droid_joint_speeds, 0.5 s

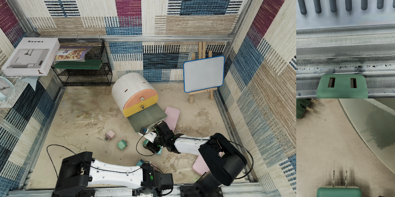R joints 36 89 35 4 -16 -21, 261 -55 33, 31 59 -75, 89 -46 1, 60. L joints -88 111 76 -55 -2 97, 18 -46 31, 0 0 -100, 7 100 0, 80. Camera -112 -45 889, 63 -2 -78, -3 -100 0

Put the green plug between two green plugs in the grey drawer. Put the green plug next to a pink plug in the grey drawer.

[0.00, -0.16, 0.10, -0.39, 0.01, -0.01, 0.78, 0.00, 0.02, 0.00, -0.01, 0.00, 0.00, 0.58]
